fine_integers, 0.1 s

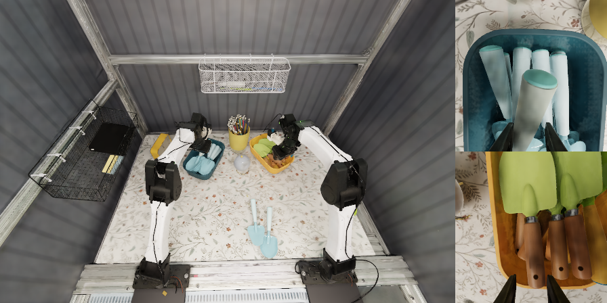R 467 -197 115, 20 12 -97, 47 -88 -1, 35. L 539 175 93, 33 -14 -94, -38 -93 1, 35. Camera -49 60 799, 63 -1 -78, -2 -100 -1
46731,-19651,11495,-29607,-7412,-3485,3497,53889,17531,9261,29597,-5788,5396,3458

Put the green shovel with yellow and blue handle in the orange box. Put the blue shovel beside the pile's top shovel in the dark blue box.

43461,-22502,14061,-30015,-5897,-4064,3462,49960,14987,13589,29653,-5034,6233,3580
